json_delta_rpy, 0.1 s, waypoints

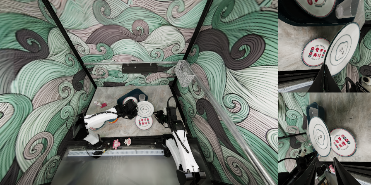R 191 -208 201, 57 53 -63, -46 -43 -78, 41. L 223 -40 164, 32 -43 -84, 49 -69 54, 5. Camera -135 -70 894, 65 0 -76, -1 -100 -1

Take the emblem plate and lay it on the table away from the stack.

{"right": {"position": {"x": 13.4, "y": 9.5, "z": -31.7}, "rotation": {"roll": -0.4, "pitch": 0.2, "yaw": -0.2}}, "left": {"position": {"x": -0.7, "y": 0.5, "z": 0.1}, "rotation": {"roll": 0.0, "pitch": -0.1, "yaw": 0.1}, "grip": 0.00}}
